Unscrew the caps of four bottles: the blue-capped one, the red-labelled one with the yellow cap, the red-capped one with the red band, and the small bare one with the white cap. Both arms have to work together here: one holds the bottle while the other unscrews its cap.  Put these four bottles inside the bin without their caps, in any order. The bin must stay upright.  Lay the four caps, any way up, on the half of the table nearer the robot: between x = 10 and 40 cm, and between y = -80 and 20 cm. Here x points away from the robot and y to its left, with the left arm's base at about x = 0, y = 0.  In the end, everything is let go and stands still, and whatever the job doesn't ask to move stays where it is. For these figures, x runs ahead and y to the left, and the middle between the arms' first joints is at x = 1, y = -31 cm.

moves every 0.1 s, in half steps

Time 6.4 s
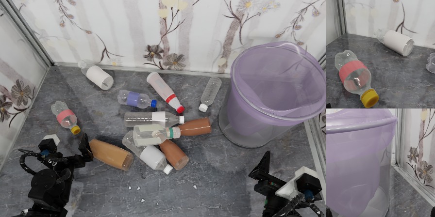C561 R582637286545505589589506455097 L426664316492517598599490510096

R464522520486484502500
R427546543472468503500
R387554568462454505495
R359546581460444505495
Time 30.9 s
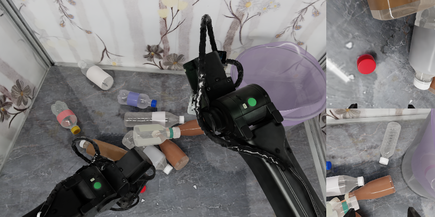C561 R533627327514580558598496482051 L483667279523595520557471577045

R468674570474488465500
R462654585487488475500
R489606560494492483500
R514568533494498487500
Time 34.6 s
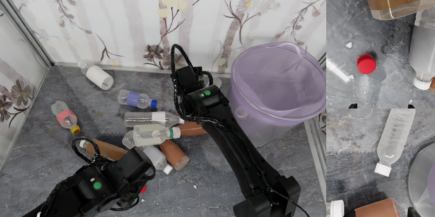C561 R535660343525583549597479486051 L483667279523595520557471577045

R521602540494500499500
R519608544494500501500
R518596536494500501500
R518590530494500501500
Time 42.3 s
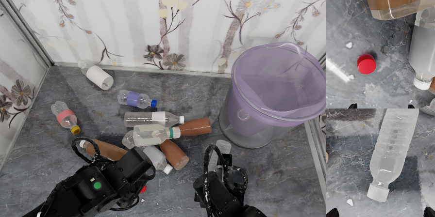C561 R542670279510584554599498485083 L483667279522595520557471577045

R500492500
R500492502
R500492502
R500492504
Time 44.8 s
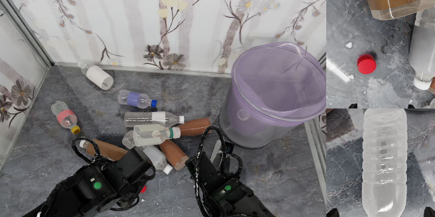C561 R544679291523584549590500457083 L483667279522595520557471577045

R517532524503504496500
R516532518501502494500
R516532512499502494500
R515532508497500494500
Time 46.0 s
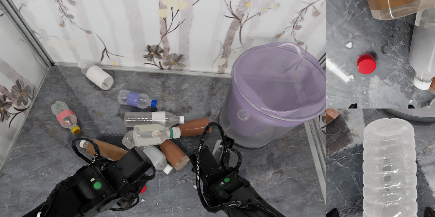C561 R546684296524583550590501456083 L483667279522595520557471577045

R509522491495500495500
R509514491
R507506495
R506500499
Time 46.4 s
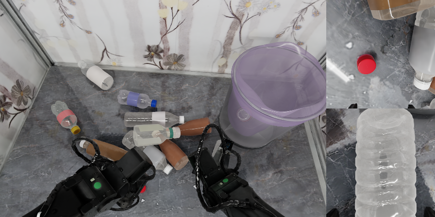C561 R547686295524584549590499456083 L483667279522595520557471577045

R504498500
hold
hold
hold
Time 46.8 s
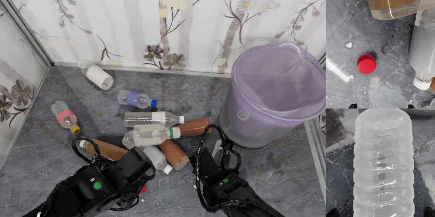C561 R547686295525584549590499456083 L483667279522595520557471577045

hold
hold
R500500500500500500460
R500500500500500500460
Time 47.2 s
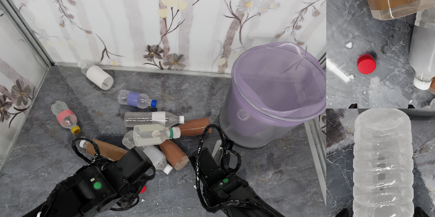C561 R548686295525583549590498456057 L483667279522595520557471577045

R500500500500500500460
R500500500500500500460
R500500500500500500460
R500500500500500500460
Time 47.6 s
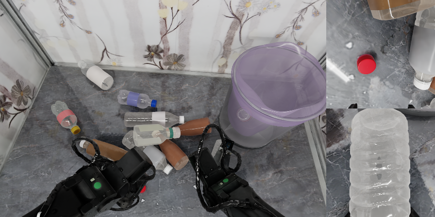C561 R548686295525583549590498456049 L483667279522595520557471577045

hold
R498476502506500503490
R497452504513502507490
R493414507524502513490
R489378509534504518490
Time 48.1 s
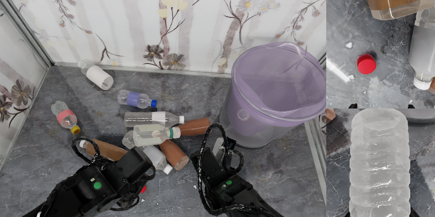C561 R547680296523581554590504456048 L483667279522595520557471577045

R471354513547508537490 L491476525530530515500
R456348515553512552490 L482454551562560531500
R422354521553514576490 L482422554585580536500
R387358530556510596490 L488394550597588533500
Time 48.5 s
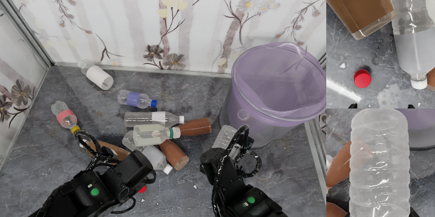C561 R543658299510569572582535454048 L482663282519591536578464551045

R368366542554508612490 L493376539600588530500
R359366553553508623490 L498370536600588530500
R366366558551508627490 L502372530603586532505
R368364558550506629490 L505372526603586532505
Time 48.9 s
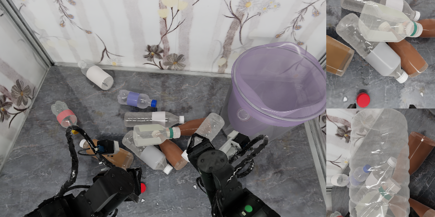C561 R526645305487549586548579463048 L480648285531573561594466494049

R374360555552502633490 L508370517606586532500
R377348549555500636490 L513362510608588527500
R378384545547496621490 L506350513609572517500
R380424541539492604490 L496338519607556503500
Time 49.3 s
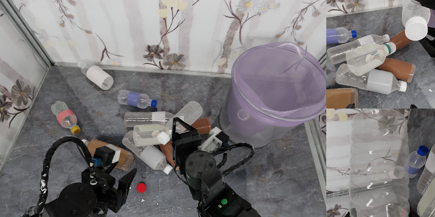C561 R509637314472522594498597477048 L478634285549548572585492448050

R396472537525492572490 L505386542581536500500
R411492533516492548490 L514434563557520501500
R442466519516494534490 L529478561531512504500
R463442508517494528490 L532498551516508502500
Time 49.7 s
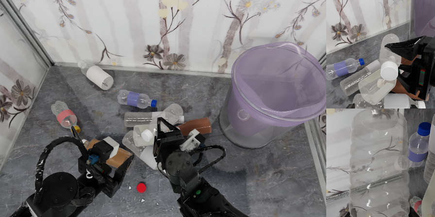C561 R499646318469517594482596477048 L478632294553538576580508440050

R476430503519496524490 L525486527514508496500
R478432501518494518490 L514454514519506488500
R478438501516494516490 L509444511520504485500
R478442499516494514490 L507448509518504486500
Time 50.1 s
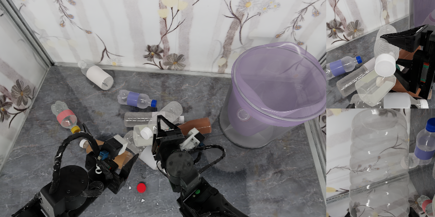C561 R499642319469512594477595480048 L480634295554539575578510438050

R480452498514494512490 L507450507517502488500
R485470496509494507490 L505454507517502488500
R492486497502496504490 L505458505515502488500
R496496498 L504462503513502490500
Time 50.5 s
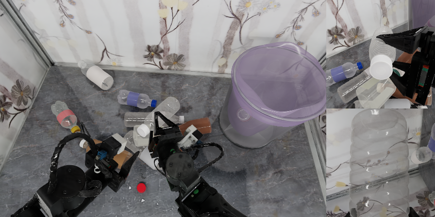C561 R497637319467506594473595485048 L481631296556534576578510438050

L502474502507500493500
L500486500
L500494500
hold
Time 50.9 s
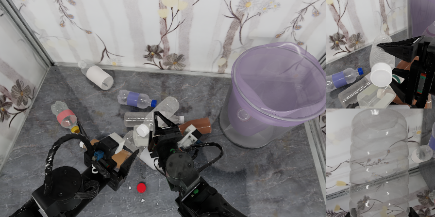C561 R496637319466506594473595485048 L481628296556531577578510438050

hold
L513504521498504498500
L522508536498508498500
L529510543498510498500
L533504538500510498500
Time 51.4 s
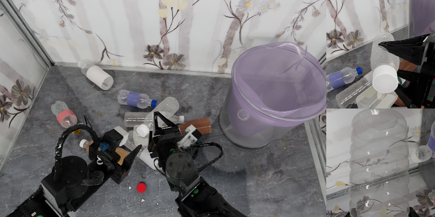C561 R496638319466506594473595484048 L483632301557533575577509437050

L534494528503508496500
L529486527505506495500
L525490523504504498500
R500496500 L521492522
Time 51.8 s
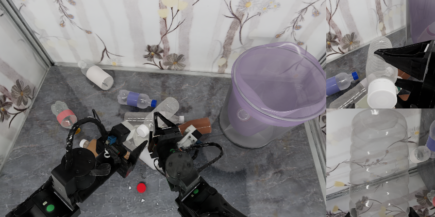C561 R496638319466507594473595484048 L486633304560532573575508435050

R500494500 L519494522
R500494500 L517496520
L517498522
L514496518
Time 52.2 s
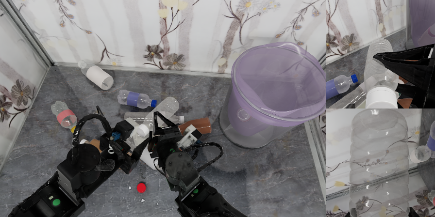C561 R496638319466507594473595484048 L488633306560532573575508435050

L512494515
L507492511
L507492509
L507494507
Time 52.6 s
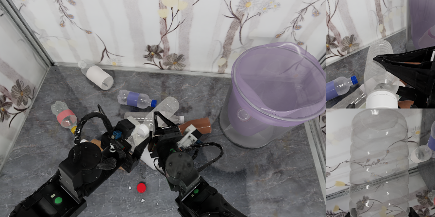C561 R496637319466506594473595484048 L489633307560532574575508435050

L505496507
L505498505
L502500504
hold
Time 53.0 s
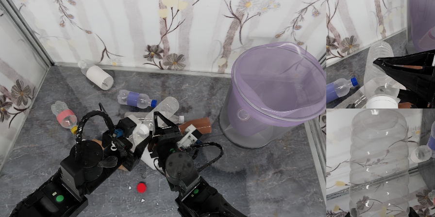C561 R496637319466506594473595484048 L489632308560532574575509435050

hold
hold
hold
L500500500500500500460
L500500500500500500460
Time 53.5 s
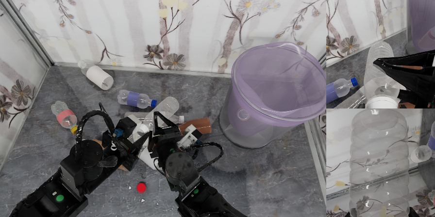C561 R496637319466506594473595484048 L489632308560532573575509435030

L500500500500500500469
L500500500500500500471
L500500500500500500471
L500500500500500500471
L500500500471486463490
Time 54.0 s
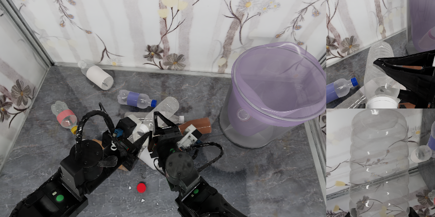C561 R496637319466506594473595484048 L489632308560532573576508435030

L500500500443472428490
L500500500417460397490
L500500500405454382490
L502500498398452375490
